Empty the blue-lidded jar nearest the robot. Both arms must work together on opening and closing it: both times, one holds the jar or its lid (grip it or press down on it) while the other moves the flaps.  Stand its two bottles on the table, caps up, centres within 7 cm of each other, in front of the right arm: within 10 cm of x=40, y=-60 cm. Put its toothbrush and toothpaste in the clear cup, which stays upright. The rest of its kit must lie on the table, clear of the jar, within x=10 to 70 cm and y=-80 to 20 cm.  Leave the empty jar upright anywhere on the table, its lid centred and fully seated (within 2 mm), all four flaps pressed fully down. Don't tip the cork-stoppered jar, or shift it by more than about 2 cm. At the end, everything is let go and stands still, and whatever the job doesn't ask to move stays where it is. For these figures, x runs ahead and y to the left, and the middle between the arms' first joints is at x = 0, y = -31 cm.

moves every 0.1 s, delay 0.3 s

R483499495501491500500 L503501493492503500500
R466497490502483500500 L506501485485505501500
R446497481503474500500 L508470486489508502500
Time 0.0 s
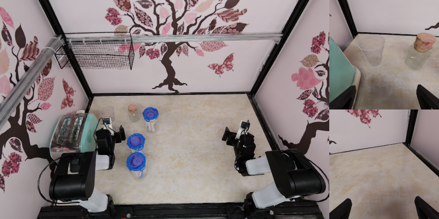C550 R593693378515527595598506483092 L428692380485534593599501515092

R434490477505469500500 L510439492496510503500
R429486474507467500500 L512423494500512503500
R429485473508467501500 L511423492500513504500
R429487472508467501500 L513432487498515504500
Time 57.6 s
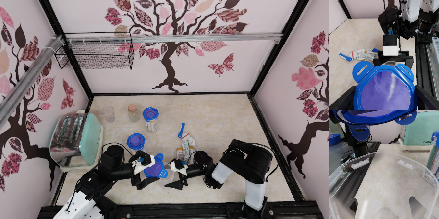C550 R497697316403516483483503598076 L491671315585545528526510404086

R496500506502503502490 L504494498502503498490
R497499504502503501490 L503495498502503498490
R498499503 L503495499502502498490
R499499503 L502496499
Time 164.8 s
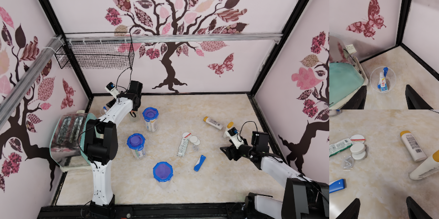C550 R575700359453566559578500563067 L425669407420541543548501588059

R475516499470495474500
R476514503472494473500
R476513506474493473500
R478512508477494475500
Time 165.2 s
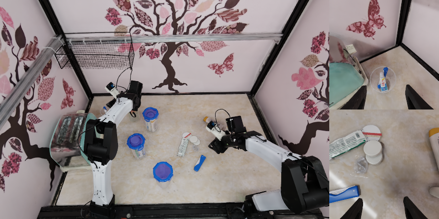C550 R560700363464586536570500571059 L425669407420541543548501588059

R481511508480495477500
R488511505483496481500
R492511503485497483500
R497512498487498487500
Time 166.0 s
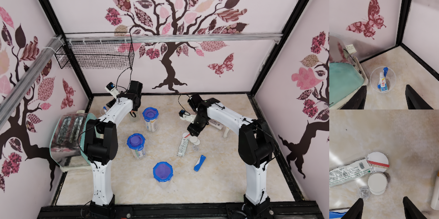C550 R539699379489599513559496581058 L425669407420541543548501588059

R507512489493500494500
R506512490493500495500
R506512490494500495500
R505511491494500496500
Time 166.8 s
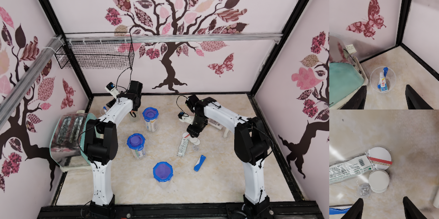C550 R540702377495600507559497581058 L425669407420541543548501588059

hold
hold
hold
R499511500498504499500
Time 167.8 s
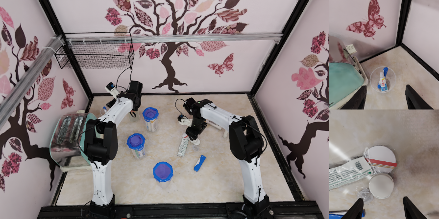C550 R540709376499600500563500578058 L425669407420541543548501588059

R500511500498500499500
R500507500
R499505501
R500502501500500500466
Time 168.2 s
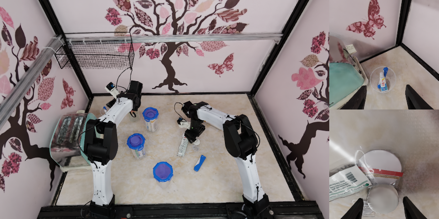C550 R540715376502600496565502576058 L425669407420541543548501588059

R500501501500500500466
R500501500500500500482
R500502500500500500483
R500502500500500500483
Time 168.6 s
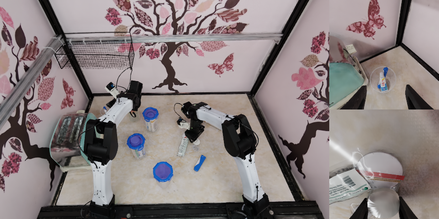C550 R540717376502600495565502576042 L425669407420541543548501588059

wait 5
R500497500501500501490
R500493500
R500486500503500502490
R500480500504500502490
R510481510505503502490
R520482519505507503490
R528483526506510503490
R534484532506512503490
R526491527505509501490
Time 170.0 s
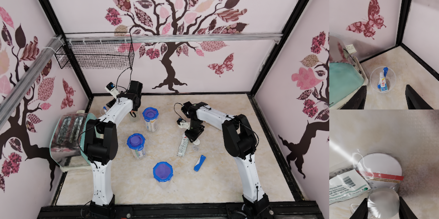C550 R540716377502600496565502576042 L425669407420541543548501588059

R516498520502506500490
R507506510
R502512502497501499490
R502508499
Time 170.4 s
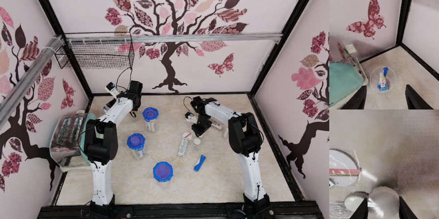C550 R550714385500600500574500568042 L425669407420541543548501588059

R502502500
R502502499499500500516
R502502499499500500516
R502502499499500500513
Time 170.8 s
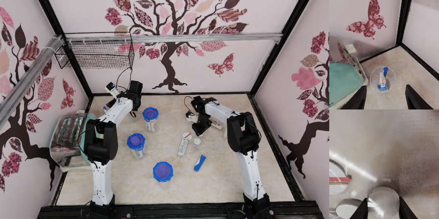C550 R550717387501600499574500567042 L425669407420541543548501588059

R502500499
R504483495500497500500
R505467490502493500500
R519465500500490499500
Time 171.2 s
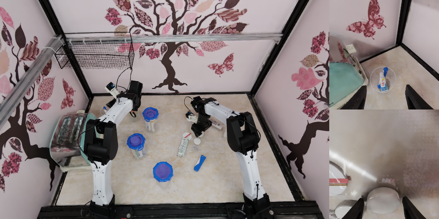C550 R550717387501600498574500567057 L425669407420541543548501588059

R531464512500489498500
R541468526499489498500
R547476531498490497500
R543490525495490496500
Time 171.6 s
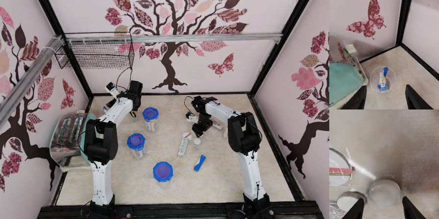C550 R552714386502600497570501571057 L425669407420541543548501588059

R537498516493490495500
R528497511494491496500
R522494510496492497500
R515493508497494498500
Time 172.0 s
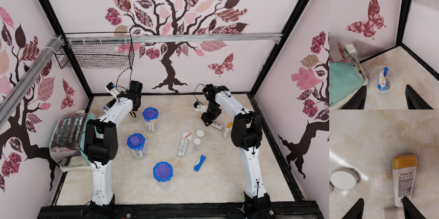C550 R565707400503600501567498575057 L425669407420541543548501588059

R512494505498496498500
R509497499497497499500
R507498494496498499500
R505498494497499499500
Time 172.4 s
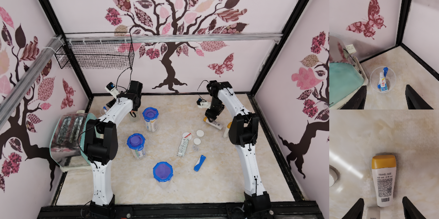C550 R570706407504600501562496578057 L425669407420541543548501588059

R504498495
R504498496
R504498496
R504498496
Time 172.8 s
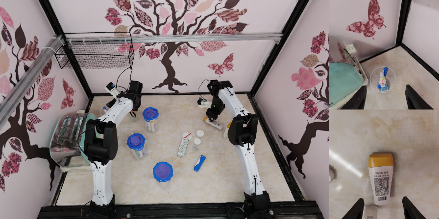C550 R571706407505600500561497579057 L425669407420541543548501588059

R503498497
R502498498
hold
hold
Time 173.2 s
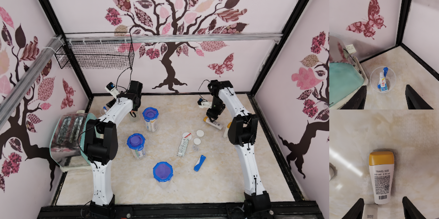C550 R572706406506600499561498579057 L425669407420541543548501588059

R499497500
R499497501
R499497501
R499497501
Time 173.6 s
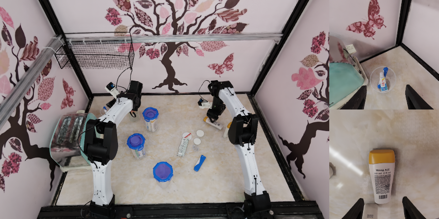C550 R572706405506600498561498579057 L425669407420541543548501588059

R499497501
R499497501
R500497501
R499497501
R499497501
R499497501
R499497501
R499497501
R500497501
R500497501
R501508500499501500500
R503519498496501499500
R503526498495502499500
R504533497494502499500
R504539497493502499500
R504543497492502499500
R504543496492502499500
R504539496493502499500
R504529498495502499500
R503525498496501499500
R503525497495501499500
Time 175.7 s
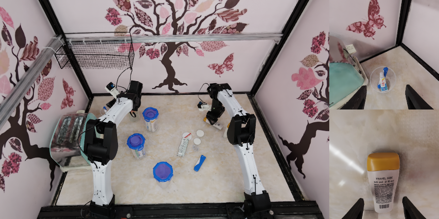C550 R573712405507600494561501579057 L425669407420541543548501588059

R503525497495501499500
R503524497495501499469
R503523497495501499469
R503519496496501499483
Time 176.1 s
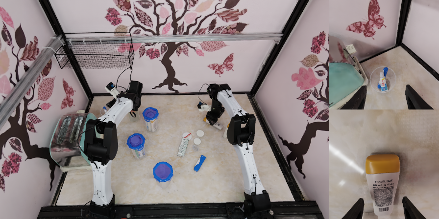C550 R573713405507600494561501579057 L425669407420541543548501588059

R503516497497501499500
R503516497497501499500
R504516496496501499500
R503516496496501499500
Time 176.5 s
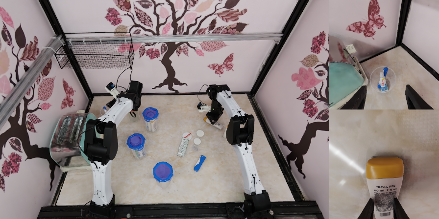C550 R573714405507599492561502579027 L425669407420541543548501588059

R503516497497501499500
R503516497497501499500
R503516497497501499500
R503509497498501500500
R503502497
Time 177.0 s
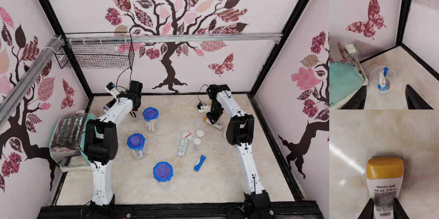C550 R573714405507599492561502579027 L425669407420541543548501588059

R500484492500501503500
R496467488501501505500
R494445494506502511500
R490423506513502517500
R489405521523502522500
R488395528531501525500
R493401509530500526500
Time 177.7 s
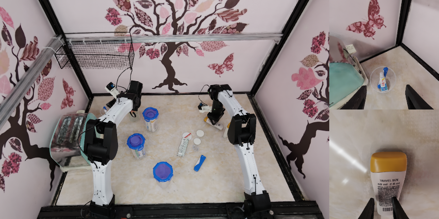C550 R573712403504599491562505578026 L425669407420541543548501588059

R497410493528499526500
R501422484528498526500
R503427488532498527500
R505436489534498526500
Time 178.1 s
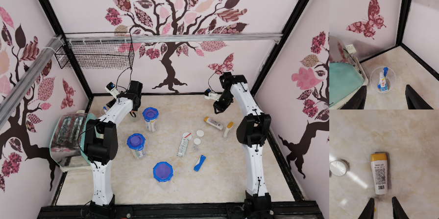C550 R574690406484598510566504575026 L425669407420541543548501588059

R506440487535498526500
R506445485537497525500
R507448483538497524500
R508452481539497523500
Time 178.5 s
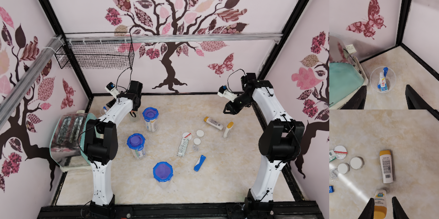C550 R580676396463588528569506572026 L425669407420541543548501588059

R509453481539497522500
R512452484542497519500
R515450486545497517500
R515458488547497514500
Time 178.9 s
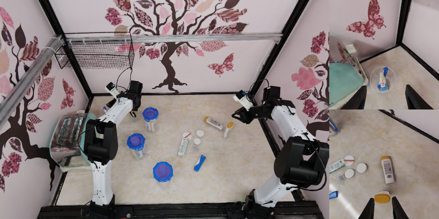C550 R588671386447569550573506568026 L425669407420541543548501588059

R514466488548496511500
R506492485540496508500
R501510483533496506500
R496524487525496503500
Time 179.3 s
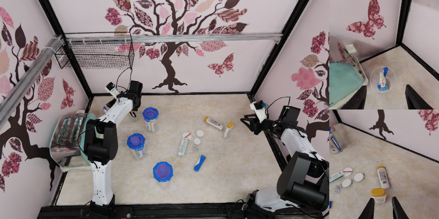C550 R596670379442540571577501563026 L425669407420541543548501588059

R496534491518496501500
R495526497515496498500
R497512502516497494500
R497500504516497492500
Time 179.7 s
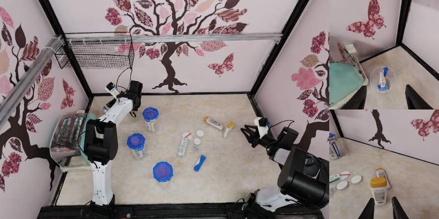C550 R598685373440520577579502561026 L425669407420541543548501588059

R495500503513496493500
R495496502510496494500
R495495501508497496500
R495491501508497496500
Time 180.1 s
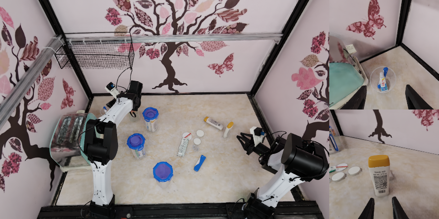C550 R598698373440517578579502561026 L425669407420541543548501588059

R495489500508497496500
R495488500507497496500
R495488500507497497500
R495488500506497497500
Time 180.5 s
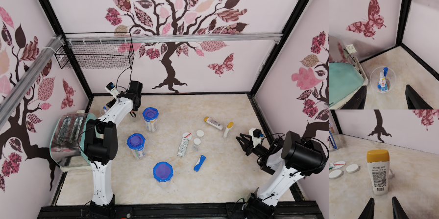C550 R598701373440516578579500561026 L425669407420541543548501588059

R494488500506497497500
R494490499505497498500
R495491499504497498500
R498492500503498499500
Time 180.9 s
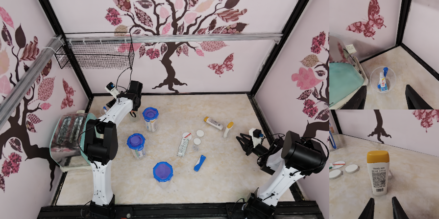C550 R598700373440515579579498561026 L425669407420541543548501588059

R499493501
R500496501
R500498501
hold
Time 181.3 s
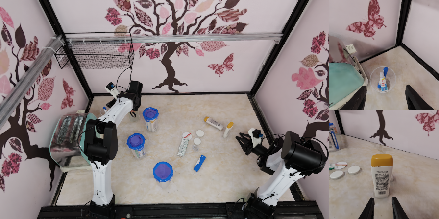C550 R597698373438514578578495563026 L425669407420541543548501588059

hold
R495512488481501499500
R490525474461501498500
R491501480459501489509
R493485487458501482509
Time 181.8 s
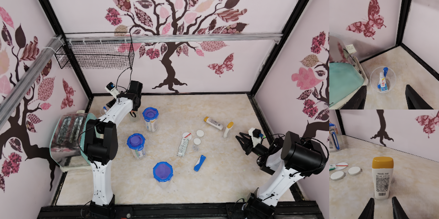C550 R596698372438514577577495563026 L425669407420541543548501588059

R490475495457501476512
R487461501458499471507
R482465508459498468510
R480479511458498467506
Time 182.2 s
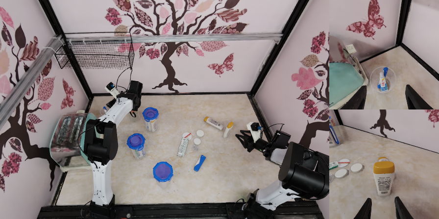C550 R595692373441533573577499563036 L425669407420541543548501588059

R483511510457499468509
R492547506455502471506
R498569503454503471507
R501564504459502470500
